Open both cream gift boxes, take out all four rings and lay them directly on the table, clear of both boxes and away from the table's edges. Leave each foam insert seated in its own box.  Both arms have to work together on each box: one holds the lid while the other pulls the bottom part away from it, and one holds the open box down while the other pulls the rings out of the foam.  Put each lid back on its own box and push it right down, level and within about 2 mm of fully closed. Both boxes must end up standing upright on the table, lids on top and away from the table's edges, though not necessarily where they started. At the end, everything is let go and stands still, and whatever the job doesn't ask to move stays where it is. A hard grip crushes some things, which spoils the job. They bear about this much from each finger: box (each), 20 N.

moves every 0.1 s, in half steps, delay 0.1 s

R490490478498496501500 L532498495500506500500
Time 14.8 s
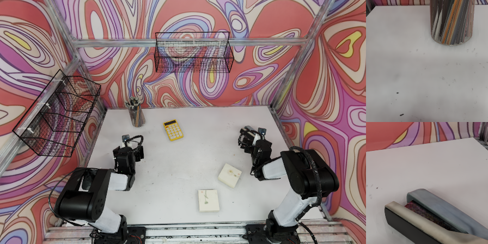C549 R591692386523532592597500476092 L428690377477535591597511521092

R479482457495492503500 L563496493499512498500
R477472441490486503500 L608494486497542499500
R476464442489480504500 L629488483497564499500
R477476449484474505500 L621484481497580499500
R476496447475472505500 L614488482496588500500
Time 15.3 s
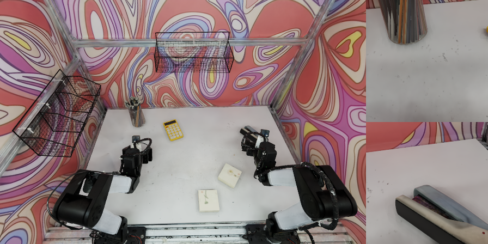C549 R589686378517533593598501481092 L444690375496536593600510500092

R477512449471470505500 L609496480492594502500
R474516448468468505500 L605498481494596501500
R472516449469466506500 L607488484496598500500
R471510450471466505500 L606488482497600499500
R469502455472464507500 L601498475496598500500
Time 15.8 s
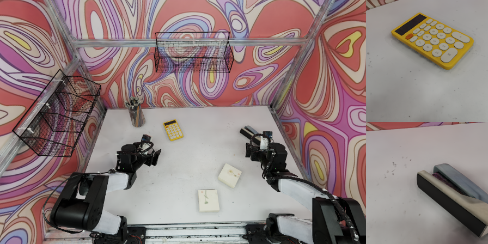C549 R586684369501546589600504497092 L461689373544540581586508449092

R468494456475462508500 L595506468495594499500
R468494454475460508500 L590508464495590499500
R466496450473458509500 L584506462495586499500
R463496445473456509500 L577504462494580497500
R461496442473456509500 L574504459494574497500
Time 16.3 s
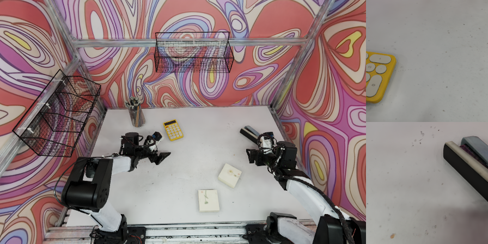C549 R584684362483559579598509515092 L476689372577542547549506413092

R459498434472454512500 L570508457493568495500
R459498429472454512500 L567510456491564496500
R456498421472454512500 L564510455490560494500
R452500414473454513500 L565508457490558494500
R447508401475456512500 L575506454490558494500
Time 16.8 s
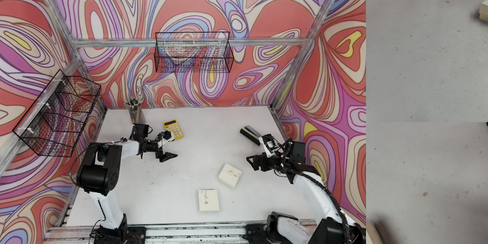C549 R579683351463569562592518534092 L488690370589543515514505401092

R443510394479460512500 L584508453488556495500
R451510415491450508500 L584506453487544494500
R461512442500442507500 L578506452487532494500
R469524463503434505500 L547502461487520494500
R470520476509432504500 L522496478490510494500
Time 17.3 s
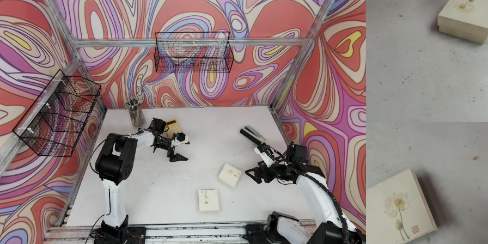C549 R573687338448573544580524555092 L504693365589544488486503401092

R473502486512448505500 L507492489492506493500
R479482492515466505500 L500492493492504493500
R484478493511482507500 L501492495492504493500
R487480494505490509500 L501492495492504493500
R489484493501494509500 L500494496493502495500
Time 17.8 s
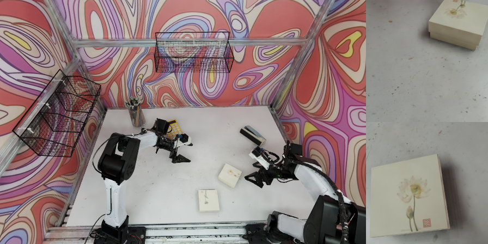C549 R571690337440573533564520574092 L506693363589542485483502402092

R489484493501496509500 L497498495
R490488494500498507500
R493492495
R496496498
hold
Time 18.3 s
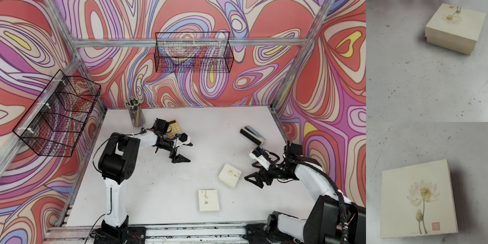C549 R570689336436570531562522575092 L506692363590540483482499402092

hold
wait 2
R490500506504502500500
R479502512507504500500
R471506517516510500500
R466514517520514502500
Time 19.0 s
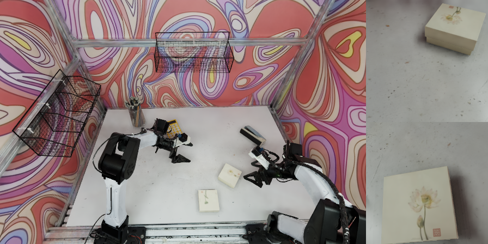C549 R568687337436569534562520576092 L506692363590540483482499402092

R470514520523520503500
R478510529527524503500
R482510536526524501500
R484514540523524500500
R486520543511518498500
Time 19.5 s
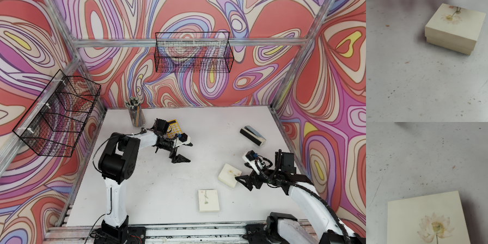C549 R561689337436562546566512574092 L506692363590540483482499402092

R487526542501512497500
R489532541493506495500
R491538536487500494500
R491534533489500493500
R491526533496500493500
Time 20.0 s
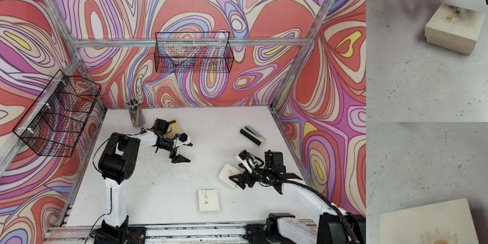C549 R556696341436564542566518573092 L506692363590540483482499402092

R492528526494500494500
R495532519492500493500
R500522521496502493500
R503512517501504495500
R505506516505504493500
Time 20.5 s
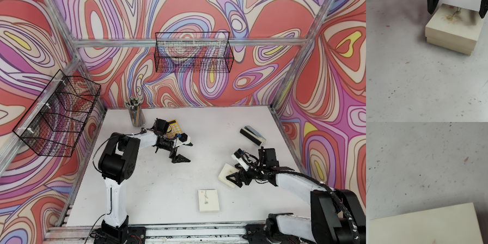C549 R553701342435568535564524573092 L506692363590540483482499402092

R505504516505504493500
R505506513503504494500
R505506513504504495500
R504506511504504495500
R502504508
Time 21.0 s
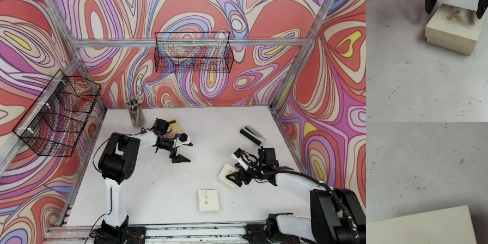C549 R554701343436568536565522572092 L506692363590540483482499402092

R502504503
R502504499
R501504497
R500504496
R500504496
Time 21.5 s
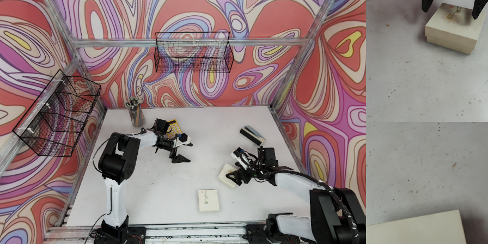C549 R554701345438569538566520572092 L506692363590540483482499402092

R500504496
R500504496
R500502496
R500502496
R500502496
R489504481504486495500
R479506468511474491500
R476506467509474492500
R478502474509478495500
R485502486502486496500
R487508489498490497500
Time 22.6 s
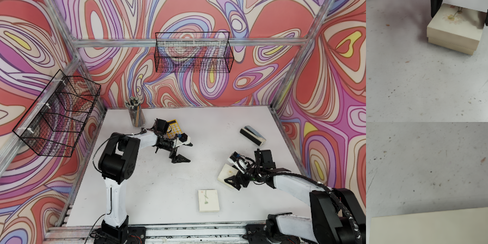C549 R550703340436570533559517579092 L506692363590540483482499402092

R492512493495492499500
R494516494492494498500
R496510498495496499500
R497500502
R496496505510496494500
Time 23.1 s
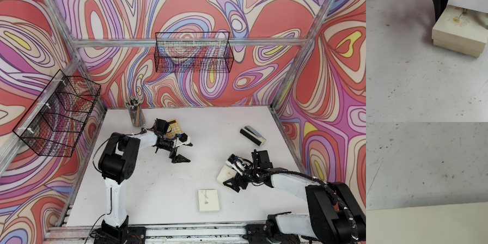C549 R549706338436572528557520580092 L506692363590540483482499402092

R497496506520498491500
R497496506527498487500
R501494509531502486500
R502490515528502488500
R504490519523504491500
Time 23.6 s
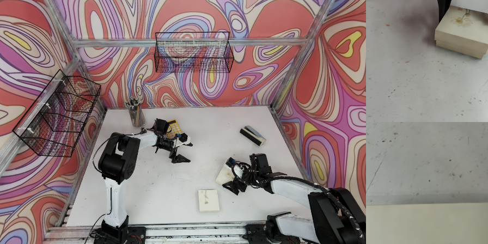C549 R548708337439572533556509583092 L506692363590540483482499402092

R504488519515504494500
R504490514510502497500
R503490512508502498495
R502490511506502499495
R502490511506502499494
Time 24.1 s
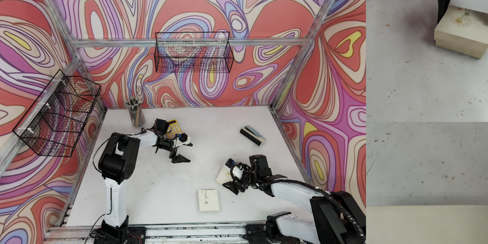C549 R549707338442572538557502582089 L506692363590540483482499402092

R500492507504500500495
R498494504
R498494504
R497488506505500501507
R496480509508500502500
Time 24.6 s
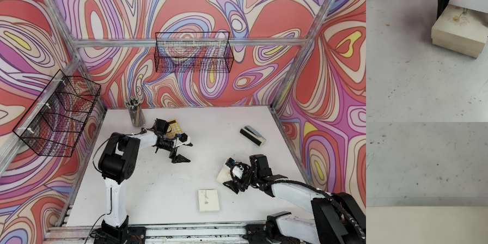C549 R549707339443572539557501582087 L506692363590540483482499402092

R497482506508500502500
R499490505
R499496503
hold
hold
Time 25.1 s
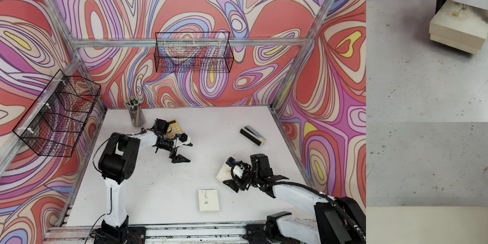C549 R549704340442570542557498582087 L506692363590540483482499402092

R495472512512500505500
R489444525525500506500
R471440554521480513500 L512504497
R453450578511460519500 L523508496500498500500
R442466587501442522500 L535512496502494499500
R438478573498432524500 L544514495502490499500
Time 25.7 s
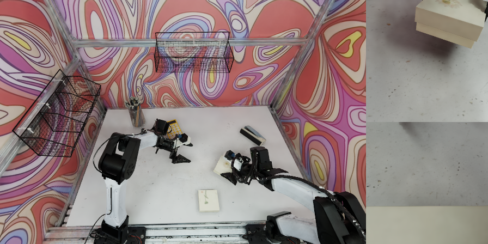C549 R546697347437564544553493585087 L506693363590540484483499402092

R445488541501436525500 L551510500503486498500
R452500521498444524500 L555502507508484498500
R471512494494462517500 L556496513510486497500
R485510479493476511500 L557496515510490497500
R493498476494486510500 L557500515509498495500
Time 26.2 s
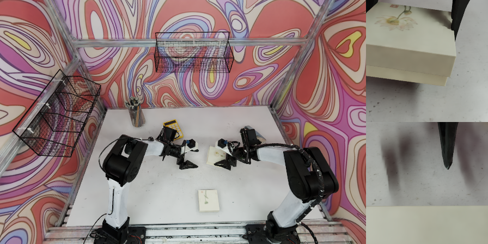C549 R537698361421558520523498597087 L516699359590541488488496401092

R497494483495490507500 L554514510505504497500
R496496486495492507500 L541512511
R498496489495494507500 L526496513506502499500
R498498492494496506500 L514484515507500496500
R500500496496498505500 L512480516509498495500
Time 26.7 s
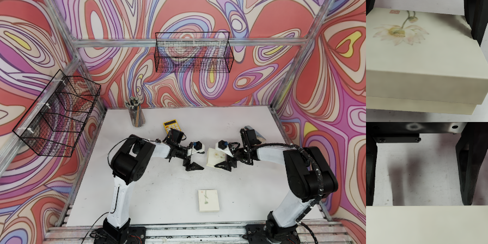C549 R536698359419556516518499598087 L522703358590542486486496401092

L511482515507498496500
R501504497 L512484512507500496500
L509486511508500498500
L506488510506500499500
L503494505
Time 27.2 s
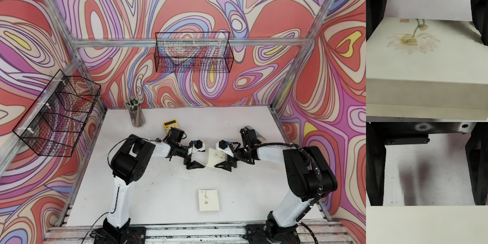C549 R536697359417554514518501598087 L523701360590541487487498401092

hold
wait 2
L507500496502502499500
L513500495502504499500
L521504492502506499500
L525508492502506499500
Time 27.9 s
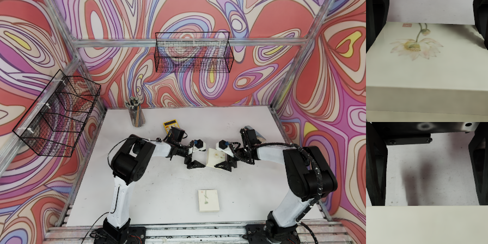C549 R536697359417554514518501598087 L524700360590541487486500401092

L525518492500506500500
L521524492498506501500
L513522495
L505514497
L501510497
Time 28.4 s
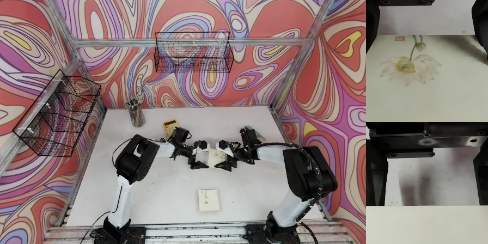C549 R536697359417554514518501598087 L529701359590540485483501401092

L501510497
L501510497498502501495
L501510497498502501495
L501510497498502501494
L499508498498500501494
L499506498498500501494
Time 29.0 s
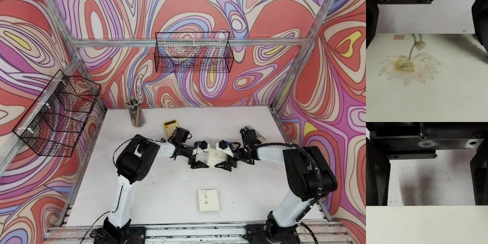C549 R536697359417554515518500598087 L529702359590540484483501402085

L499502498500500500495
hold
hold
hold
L499502498500500500507
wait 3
L497510499
L496520500
L492528502
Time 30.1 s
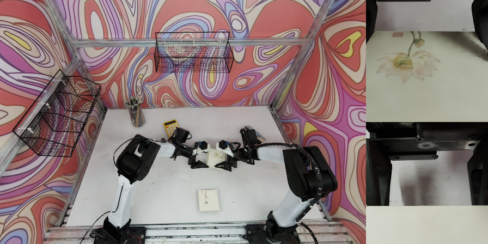C549 R536698359418555515518500598087 L529703359590541484482501402082

L489534504
R501494502 L490530503
R502488503 L491526505
R502480503 L491518505
R502472503 L493512504
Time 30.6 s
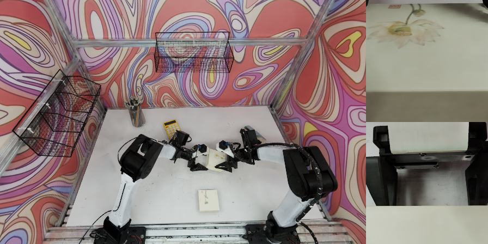C549 R536698358418555514518503598087 L528709359590541483482500402082

R509466504 L493506504
R518460508507500500500 L492506502
R539456515510502501500 L490506503497498499514
R554458517512504500500 L490506503
R594466522509528492500 L490506503498498501506
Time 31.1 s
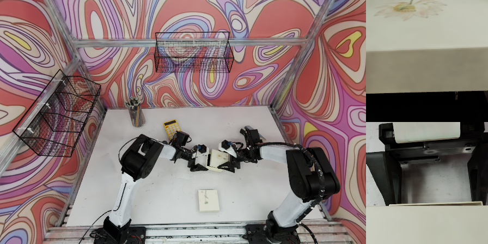C549 R541697357419557514520506598087 L529709359590540484481502402088

R626474521507550484500 L490504503
R641486524505572476500 L488502503
R641504524501584469500 L485500502
R597524527500570472500 L467492503
R561532529501554478500 L452484505
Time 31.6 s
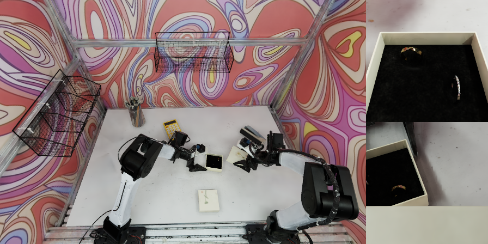C549 R564696359435564540554502584087 L527710360590540484482501402091

R534538531504536484500 L443462505
R523540531509528488500 L442438504
R514536529508518490500 L453418499
R511534523505512493500 L467404496
R510526522501508495500 L483422491502506496500
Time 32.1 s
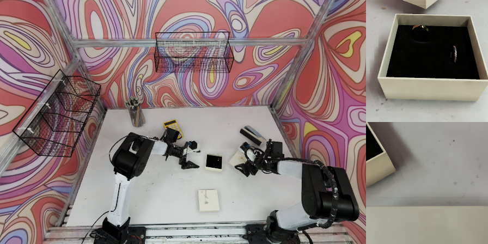C549 R569707359448571548569502573087 L517706362590542486485499401091

R507524517500506496500 L495442491501506497500
R505514513 L500458493
R505504513502504496500 L502460496
R506502510501502495514 L504456500504502495500
R506502510501502495505 L505456501505502493500
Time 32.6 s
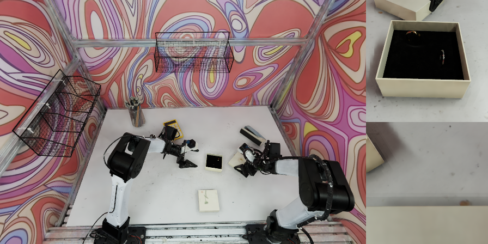C549 R569710359448572547570504571087 L514702361589543484483498401091

R506502510501502495500 L506458503505502493500
R506500510504502495500 L506468503504502495500
R506500510504502495500 L503484501
R506500510
R504498507 L498504497
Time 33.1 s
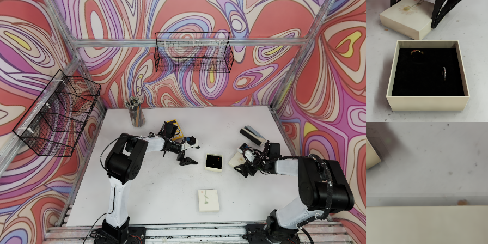C549 R570711360449572547570503571091 L515696362590541484482501402091

R503498505 L499504498
R500498504 L499504498
R500498504
R499498503
hold
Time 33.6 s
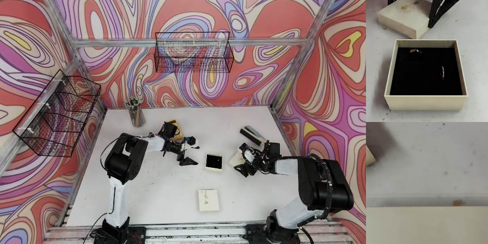C549 R570711360450572548571501571091 L515697362590541484482500402091

hold
hold
R498486504504500500500 L500502500500500500460
R499476505507500500500 L500502500500500500460
R500456512515500498500 L500504500500500500460
R501436518522498499500 L500502500500500500460
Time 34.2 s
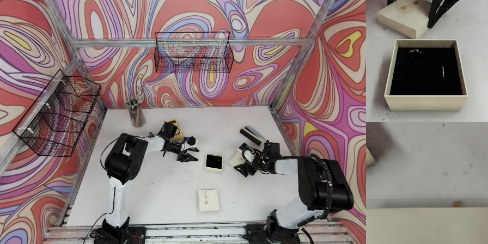C549 R570710361451572549571501571091 L515697362590541484482500402047

R500424521527498498500 L500502500500500500460
R500426516527498498500 L500502500500500500477
R476438507516510500482 L519502505481496504500
R452448498505522504482 L541500511461492509500
R438460490493546508474 L552498518433484516500
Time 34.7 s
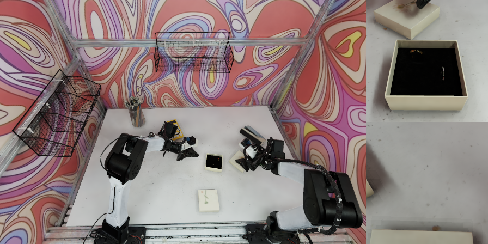C549 R568699364452566559572490569078 L516696362590541484483498401000

R448472486485568514484 L556510516409480523500
R467482491481586516479 L547526505392476529500
R483486498480596517487 L539532500382474532500
R492492498478600518480 L541530499385474533500
R494488501481602516486 L548526502391476531500
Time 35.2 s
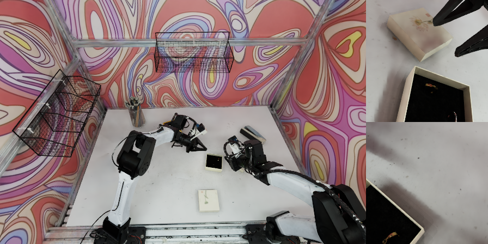C549 R552694360468570564590500544042 L527692369588540476497453412000

R490486506484600516479 L536536495417484525500
R487496501483598515485 L521550488439490519500
R485506495485590511491 L504550484460494514500
R481510491489580509500 L501542490474496511500
R498524497490560499500 L503528494483498507500
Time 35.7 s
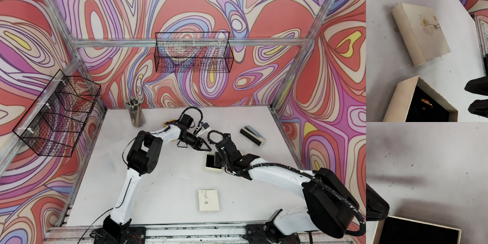C549 R541693360494576564599512496017 L532695370587538468510425435000

R515534505490544492500 L502524496489498504500
R532542516489532485500 L502524496490500503500
R537542520491524484500 L503524498490500503500
R533524518495518487500 L503522498492500502500
R528506512499512491500 L502514496495500503500
